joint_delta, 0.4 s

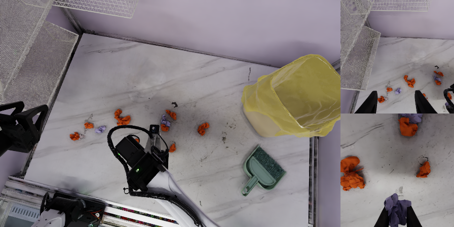R joints 59 122 102 -64 9 49, 243 60 82, 19 0 -98, 16 -99 3, 22. L joints 3 63 93 -67 -2 0, 279 321 389, 80 5 -59, 6 -100 -1, 47. Camera 234 1 770, 25 6 -97, 22 -98 0

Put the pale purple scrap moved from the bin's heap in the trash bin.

R382339430490538406496 L500500500500500500501
